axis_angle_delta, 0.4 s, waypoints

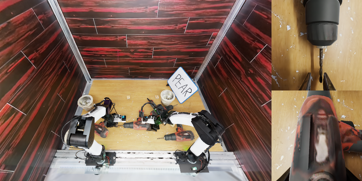R 218 -25 29, -1 64 -77, 100 1 0, 68. L 225 220 30, -5 -33 -94, -100 -1 6, 19. Camera -134 62 897, 63 0 -78, 0 -100 -1

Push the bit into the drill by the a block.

right gripper: 2.7
left position: -0.6 0.4 -1.0; rotation: -0.93 0.37 0.01 3.8; gripper: 2.0
